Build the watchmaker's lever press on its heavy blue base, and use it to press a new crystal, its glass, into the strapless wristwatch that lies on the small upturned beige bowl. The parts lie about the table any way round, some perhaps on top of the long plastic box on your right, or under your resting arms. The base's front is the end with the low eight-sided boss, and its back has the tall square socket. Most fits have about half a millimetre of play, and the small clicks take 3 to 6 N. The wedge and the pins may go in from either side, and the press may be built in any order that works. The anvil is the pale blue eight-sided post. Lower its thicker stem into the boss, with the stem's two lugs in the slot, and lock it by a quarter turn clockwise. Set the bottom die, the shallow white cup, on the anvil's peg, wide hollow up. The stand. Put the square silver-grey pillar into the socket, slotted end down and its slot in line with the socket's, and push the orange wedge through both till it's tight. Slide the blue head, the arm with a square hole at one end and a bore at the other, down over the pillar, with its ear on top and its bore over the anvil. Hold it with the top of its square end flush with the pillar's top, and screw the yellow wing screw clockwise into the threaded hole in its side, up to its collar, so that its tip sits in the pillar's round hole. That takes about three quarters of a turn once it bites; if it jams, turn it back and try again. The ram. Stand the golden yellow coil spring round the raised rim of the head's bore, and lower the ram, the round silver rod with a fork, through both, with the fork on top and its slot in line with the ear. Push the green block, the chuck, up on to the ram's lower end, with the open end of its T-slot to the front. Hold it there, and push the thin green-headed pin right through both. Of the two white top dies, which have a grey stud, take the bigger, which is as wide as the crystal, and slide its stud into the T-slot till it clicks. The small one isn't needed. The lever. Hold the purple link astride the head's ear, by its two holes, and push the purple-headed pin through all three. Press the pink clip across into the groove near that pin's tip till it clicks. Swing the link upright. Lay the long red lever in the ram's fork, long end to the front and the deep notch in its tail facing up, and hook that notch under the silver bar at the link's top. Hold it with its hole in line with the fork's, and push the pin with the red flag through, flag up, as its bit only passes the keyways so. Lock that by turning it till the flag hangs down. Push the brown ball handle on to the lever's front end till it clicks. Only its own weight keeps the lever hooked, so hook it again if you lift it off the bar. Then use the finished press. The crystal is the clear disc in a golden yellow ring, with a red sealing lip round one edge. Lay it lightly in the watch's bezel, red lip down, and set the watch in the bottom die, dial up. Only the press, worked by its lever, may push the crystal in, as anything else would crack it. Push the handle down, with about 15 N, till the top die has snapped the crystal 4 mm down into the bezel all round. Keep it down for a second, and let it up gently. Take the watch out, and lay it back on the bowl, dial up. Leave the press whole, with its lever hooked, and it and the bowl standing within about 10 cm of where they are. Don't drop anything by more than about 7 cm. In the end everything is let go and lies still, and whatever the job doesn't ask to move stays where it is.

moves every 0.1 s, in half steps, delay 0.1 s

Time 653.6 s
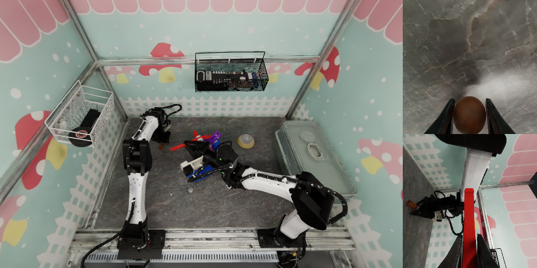C551 R484648355416495554509401504017 L446715404503599510596500472038

L518476536541512483500
L522460546553514479500
L522452549559516476500
L524450550562518473500
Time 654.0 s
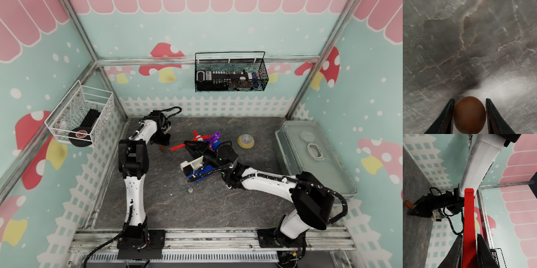C551 R484648355416495554509401504017 L447715402508598521595499468038

L524452550563518472500
L527454547563520472500
L527454547563520472500
L529452550564520473500
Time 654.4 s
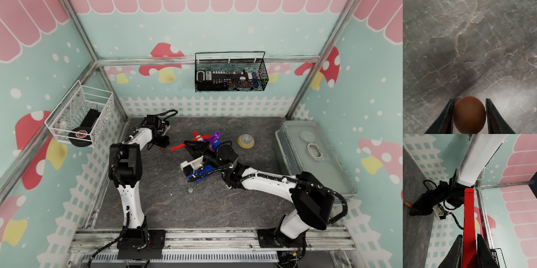C551 R484648355416495554509401504017 L449712402519590538592497462038

L529452547567520473500
L529452545567522473500
L528452540567522473500
L525448540567522473500
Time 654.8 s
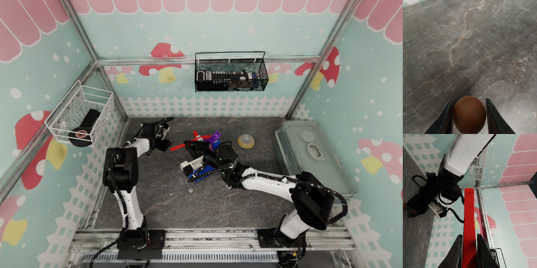C551 R484648355416494554509401504017 L452712403532577555589496455038

L523450536565520476500
L522450529560520477500
L519458526550516482500
L516470521541514483500
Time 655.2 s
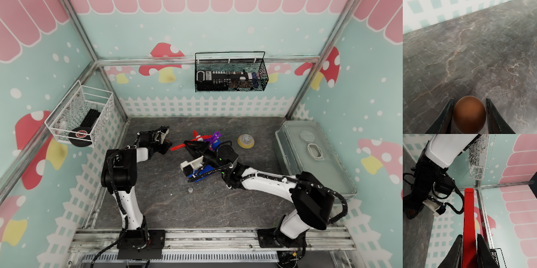C551 R484648355416494554509401504017 L454711403544558568585498447038

L513484518529510487500
L510502512518508490500
L507516510510506493500
L504522507504504493500
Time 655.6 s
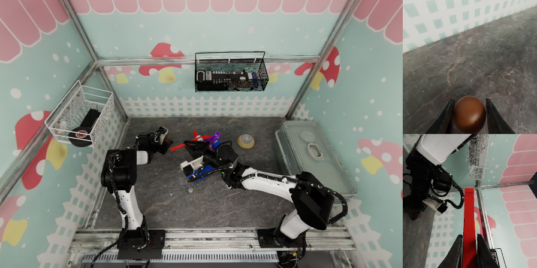C551 R484648355416494554509401504017 L455708404548548573583501445038

L506520506504504493500
L506516506504504493500
L500512497504506493500
L494510489504506493500
